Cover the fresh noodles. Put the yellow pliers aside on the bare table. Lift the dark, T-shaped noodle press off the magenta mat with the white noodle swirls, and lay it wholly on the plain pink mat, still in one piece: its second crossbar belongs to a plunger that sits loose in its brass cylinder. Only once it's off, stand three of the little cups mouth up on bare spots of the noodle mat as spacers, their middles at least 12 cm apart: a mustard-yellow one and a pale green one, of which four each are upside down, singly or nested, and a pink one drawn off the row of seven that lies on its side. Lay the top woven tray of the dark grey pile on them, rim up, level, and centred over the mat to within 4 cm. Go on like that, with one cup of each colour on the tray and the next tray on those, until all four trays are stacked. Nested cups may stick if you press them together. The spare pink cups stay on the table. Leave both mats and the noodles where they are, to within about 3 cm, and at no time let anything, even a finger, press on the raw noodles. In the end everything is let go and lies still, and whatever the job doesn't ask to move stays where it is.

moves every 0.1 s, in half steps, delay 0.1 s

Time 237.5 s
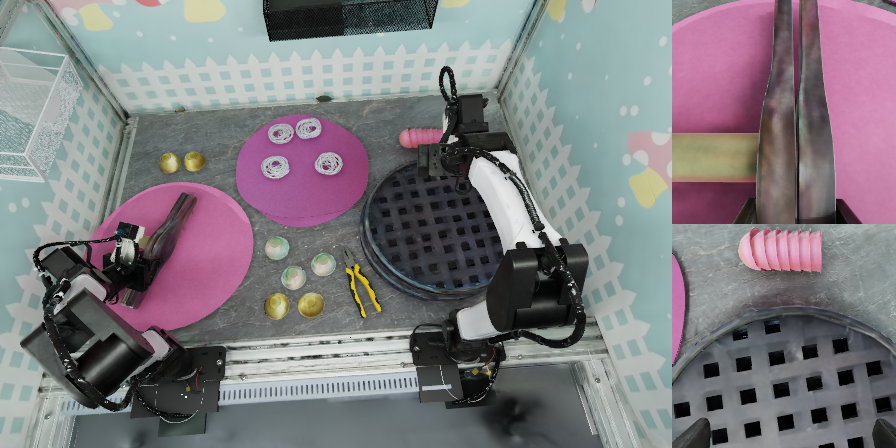C563 R550679381502586550600498501093 L385709343521567572595502470050

R366546436482486497500 L503522488488498497500
R368548438482486495495 L511530479480498493518
R369556440478486493495 L520536471477498489517
R371562440477486491495 L522520463475500488509
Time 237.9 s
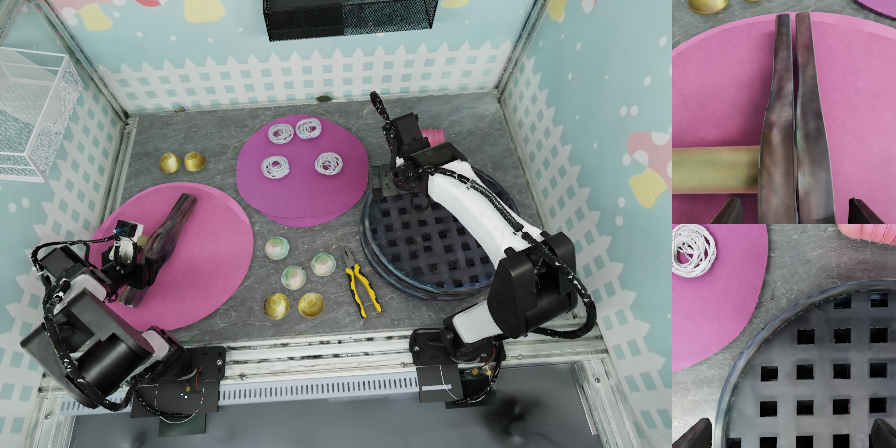C563 R524686372495590543599498517089 L385709344522566572595502469068

R371554442478486493500 L523504457475500486500
R369544446482486493500 L506468460480498493500
R369542446484486493500 L488438467488496501500
R371544446483484491500 L486440473492496503500
